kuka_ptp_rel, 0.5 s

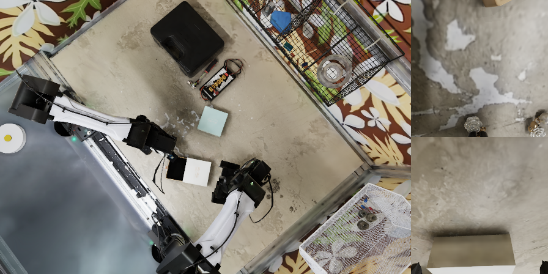R joints 6 103 68 -66 -17 57, 265 -225 61, -21 27 -94, -80 -60 1, 94. L joints -57 107 65 -49 0 20, 173 39 20, -1 1 -100, -98 -20 1, 6. Camera 278 -135 924, 6 7 -100, 77 -63 0

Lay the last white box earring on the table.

R: GRIP(94.6)
L: PTP_REL {A1 0.20, A2 -0.20, A3 0.52, A4 -0.70, A5 0.33, A6 0.10}
L: GRIP(21.2)
